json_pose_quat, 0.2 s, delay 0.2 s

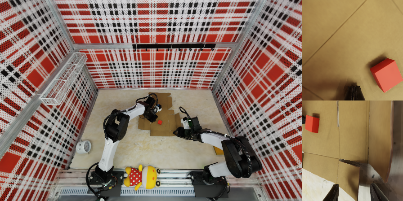R 276 -154 27, 34 54 -77, -2 -82 -58, 39. L 397 12 16, 9 -38 -92, -73 -66 20, 0. Camera -108 27 882, 63 1 -77, 0 -100 -1
{"right": {"position": [0.276, -0.154, 0.027], "rotation": [0.297, -0.939, 0.061, -0.159], "gripper": 0.039}, "left": {"position": [0.397, 0.012, 0.016], "rotation": [0.159, 0.902, -0.383, 0.117], "gripper": 0.000}}

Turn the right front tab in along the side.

{"right": {"position": [0.281, -0.133, 0.020], "rotation": [0.289, -0.941, 0.071, -0.162], "gripper": 0.040}, "left": {"position": [0.383, 0.026, -0.006], "rotation": [0.138, 0.911, -0.380, 0.077]}}
